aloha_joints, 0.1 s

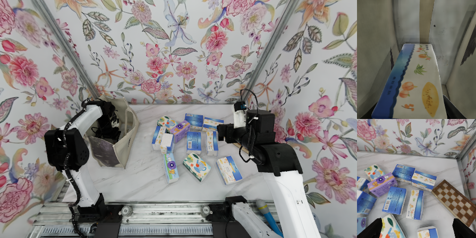R joints 5 55 75 -56 0 0, 273 -279 336, 80 8 -60, 9 -100 0, 94. L joints 2 116 99 -83 -6 7, 340 335 112, -19 11 -98, -10 -99 -9, 70. Camera -59 -61 793, 64 0 -77, 0 -100 0
[0.036, 2.029, 1.720, -1.453, -0.107, 0.117, 0.74, 0.093, 0.967, 1.303, -0.971, 0.003, -0.001, 0.99]

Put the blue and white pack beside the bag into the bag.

[0.037, 2.033, 1.738, -1.487, -0.108, 0.118, 0.75, 0.093, 0.967, 1.303, -0.970, 0.003, -0.001, 1.00]
